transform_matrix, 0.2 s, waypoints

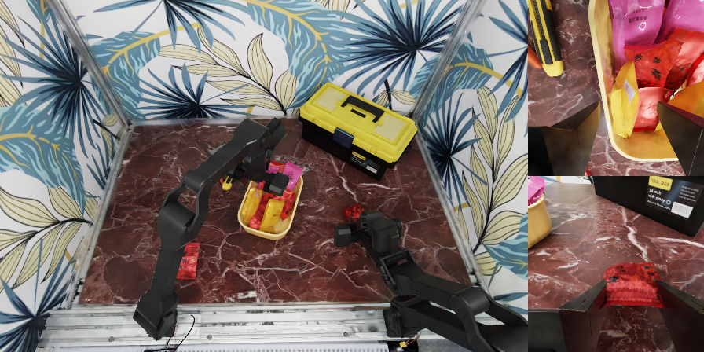R 278 -239 54, 86 12 -49, 13 -99 0, 38. L 353 67 111, 2 5 -100, -41 -91 -5, 53. Camera -109 24 869, 55 2 -83, 0 -100 -2
right matrix: 0.487 0.135 0.863 0.278 0.069 -0.991 0.116 -0.239 0.871 0.003 -0.492 0.054; gripper: 0.038
left matrix: 0.914 -0.405 0.021 0.353 -0.406 -0.913 0.048 0.067 -0.001 -0.052 -0.999 0.111; gripper: 0.053

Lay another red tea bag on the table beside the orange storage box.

right matrix: 0.488 0.135 0.862 0.278 0.070 -0.991 0.116 -0.239 0.870 0.004 -0.493 0.053; gripper: 0.000
left matrix: 0.914 -0.405 0.022 0.353 -0.406 -0.913 0.048 0.068 0.001 -0.053 -0.999 0.111; gripper: 0.056
